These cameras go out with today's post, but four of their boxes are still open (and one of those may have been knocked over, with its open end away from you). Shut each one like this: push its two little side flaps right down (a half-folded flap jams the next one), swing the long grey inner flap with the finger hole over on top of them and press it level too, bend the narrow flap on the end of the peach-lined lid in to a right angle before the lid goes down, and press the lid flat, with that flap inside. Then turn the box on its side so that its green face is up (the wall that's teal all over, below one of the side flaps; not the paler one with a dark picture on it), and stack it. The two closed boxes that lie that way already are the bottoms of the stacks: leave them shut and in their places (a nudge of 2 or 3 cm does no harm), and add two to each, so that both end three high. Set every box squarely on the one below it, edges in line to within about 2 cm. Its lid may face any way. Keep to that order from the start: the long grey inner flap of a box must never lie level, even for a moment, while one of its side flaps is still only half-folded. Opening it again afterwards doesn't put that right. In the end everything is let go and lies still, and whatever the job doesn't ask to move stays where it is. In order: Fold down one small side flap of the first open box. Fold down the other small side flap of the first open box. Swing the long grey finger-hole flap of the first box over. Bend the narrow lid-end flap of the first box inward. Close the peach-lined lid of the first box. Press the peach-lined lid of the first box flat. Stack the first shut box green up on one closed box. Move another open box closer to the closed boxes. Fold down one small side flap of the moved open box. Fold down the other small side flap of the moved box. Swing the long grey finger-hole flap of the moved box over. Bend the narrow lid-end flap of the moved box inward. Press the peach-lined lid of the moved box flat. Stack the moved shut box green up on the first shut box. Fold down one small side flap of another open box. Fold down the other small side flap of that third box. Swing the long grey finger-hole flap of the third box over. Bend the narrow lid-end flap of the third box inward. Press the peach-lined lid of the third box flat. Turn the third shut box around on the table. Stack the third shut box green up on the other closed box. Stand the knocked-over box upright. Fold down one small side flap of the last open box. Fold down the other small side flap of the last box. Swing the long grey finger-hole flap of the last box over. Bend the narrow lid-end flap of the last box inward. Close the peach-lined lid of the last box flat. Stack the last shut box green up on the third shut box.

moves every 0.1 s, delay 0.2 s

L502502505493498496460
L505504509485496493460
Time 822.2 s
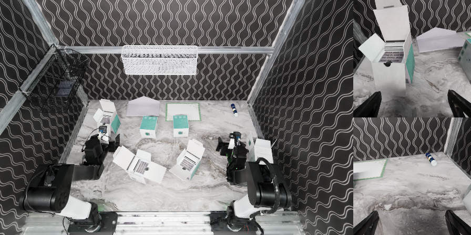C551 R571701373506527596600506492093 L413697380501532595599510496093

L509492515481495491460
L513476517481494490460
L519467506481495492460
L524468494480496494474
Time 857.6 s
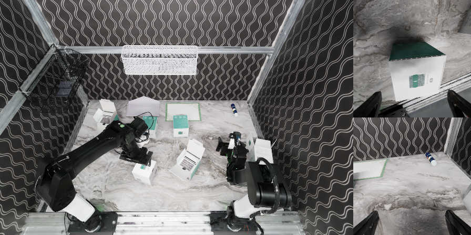C551 R571701373506527596600506492093 L460694336517598493593481469092

hold
hold
hold
hold
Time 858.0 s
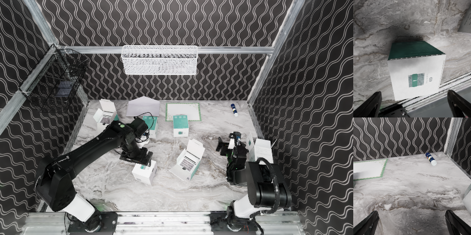C551 R571701373506527596600506492093 L460694335517598492593481469092

L501503500
L503507499
L503512499
L502516500
L503515501
L505513502
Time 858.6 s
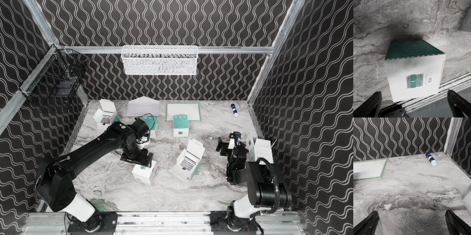C551 R571701373506527596600506492093 L461695334517598491593481469092

L508509501
L509508500
L508507500
L506507501
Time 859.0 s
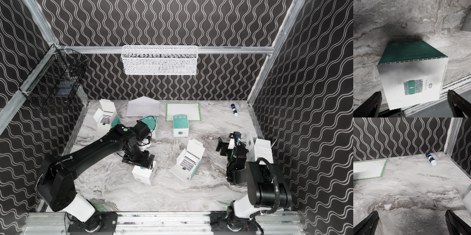C551 R571701373506527596600506492093 L462698334517598492593481468092

L503510502
L500514502501499502500
L499516502502500505500
L498518502503501508500
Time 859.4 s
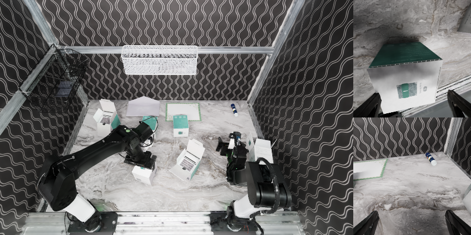C551 R571701373506527596600506492093 L464699333517598492593481469092

L498518502503501508500
L497520503503500510500
L497522503503500512500
L497523503503500514500
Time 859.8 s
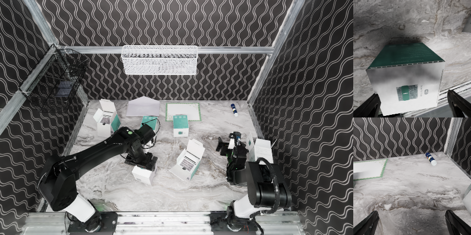C551 R571701373506527596600506492093 L464700333512599495593487467092

L497520503502500511500
L498510504503499505500
L498502505503499502500
L498502505
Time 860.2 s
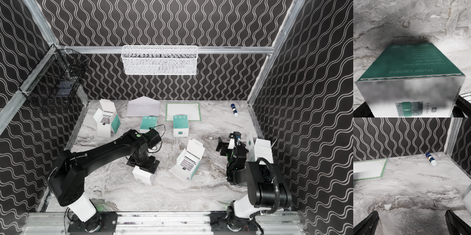C551 R571701373506527596600506492093 L464705333501600495594497466092

L498502504
L498502504
L498502503
L497502501
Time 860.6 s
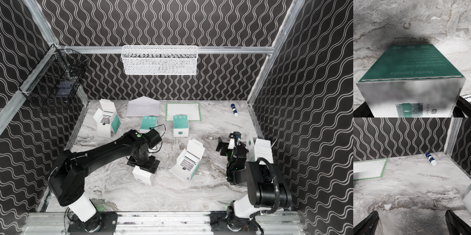C551 R571701373506527596600506492093 L464705333501600496594498466092

L497502500
L498501499
hold
hold
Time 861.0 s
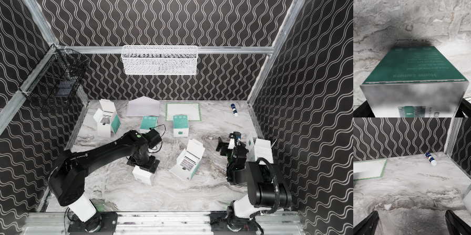C551 R571701373506527596600506492093 L464706334500600498594500467092

hold
L499499499499500500495
L499498499499500500495
L499492499500500499490
L500485500501500498490
L499476499501500498490
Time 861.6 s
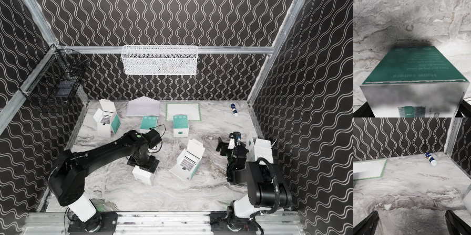C551 R571701373506527596600506492093 L464706334500600498594500467087

L498467497501500498490
L503456504504501496490
L510449512508501493490
L524446537524502484495
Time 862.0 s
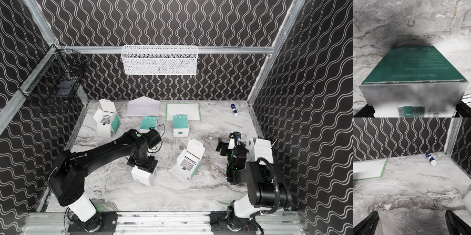C551 R571701373506527596600506492093 L463704333498600496594501467082

L535446558539504476495
L539437569550504471495
L544426575556504467505
L543416573558502466500
